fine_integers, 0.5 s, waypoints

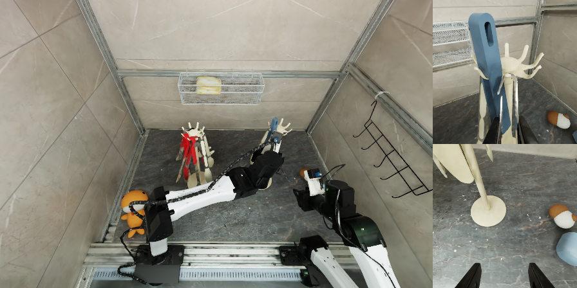R 193 -271 234, 76 13 -64, 18 -98 1, 50. L 309 -142 372, 89 -44 -15, -44 -90 -2, 18. Camera -114 72 885, 64 0 -77, 1 -100 1
19342,-27130,23354,-27743,-2556,-12976,4988,30874,-14204,37183,21250,-5146,18356,1820

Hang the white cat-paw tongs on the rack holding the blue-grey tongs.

19341,-27130,23348,-27747,-2559,-12968,5030,31363,-14261,37366,20033,-4722,19427,0
